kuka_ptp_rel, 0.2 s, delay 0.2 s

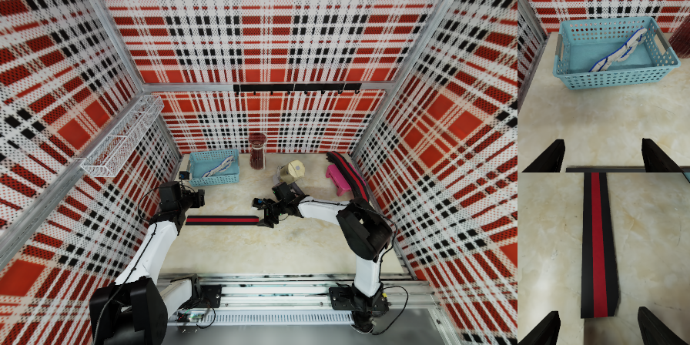R joints 39 115 69 -9 -35 -39, 306 63 51, 1 74 -67, 100 -2 -1, 72. L joints 11 68 40 -8 9 6, 362 350 167, 81 1 -59, 2 -100 1, 70. Camera -43 58 798, 64 1 -77, 1 -100 0

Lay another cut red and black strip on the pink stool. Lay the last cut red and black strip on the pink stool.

R: PTP_REL {A1 -0.05, A2 -0.09, A3 -0.08, A4 0.06, A5 0.01, A6 0.01}
R: GRIP(72.1)
L: GRIP(70.2)
